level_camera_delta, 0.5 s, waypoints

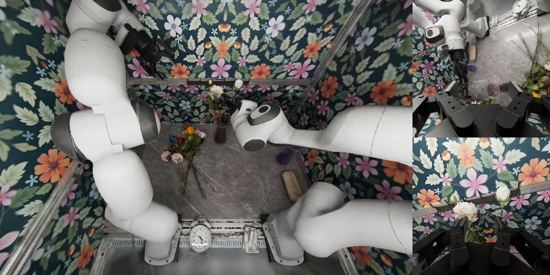R 131 473 595, -10 20 97, 97 26 4, 46. L -158 312 583, 64 70 -30, -74 68 0, 85. Camera 916, 0 79 61, 100 0 0

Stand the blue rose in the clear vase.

R477527537476517476501 L500500500
